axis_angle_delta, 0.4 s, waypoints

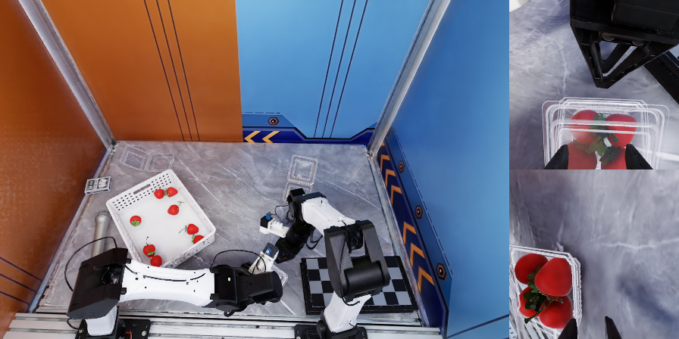R 216 -169 54, -27 39 -88, 74 -50 -45, 22. L 150 -117 86, 56 -33 -76, -53 -85 -2, 45. Camera -141 -108 920, 64 3 -77, 3 -100 -1

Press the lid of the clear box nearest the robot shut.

right position: 1.3 -1.6 1.8; rotation: -0.05 0.68 0.73 1.9; gripper: 2.3
left position: 0.6 -1.0 -1.5; rotation: -0.49 -0.59 -0.64 1.8; gripper: 4.4
